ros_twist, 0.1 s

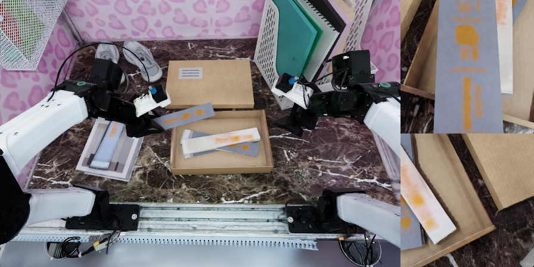R 258 -191 168, 39 58 -71, 90 -40 17, 89. L 238 152 133, 17 -62 -76, -96 -29 3, 44. Camera -119 1 713, 49 5 -87, 2 -100 -4

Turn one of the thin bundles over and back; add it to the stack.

right_twist: {linear: {x: -0.002, y: -0.003, z: -0.009}, angular: {x: -0.01, y: 0.03, z: 0.00}}
right_gripper: {position: 0.089}
left_twist: {linear: {x: -0.013, y: 0.116, z: -0.011}, angular: {x: -0.01, y: 0.00, z: 0.72}}
left_gripper: {position: 0.025}
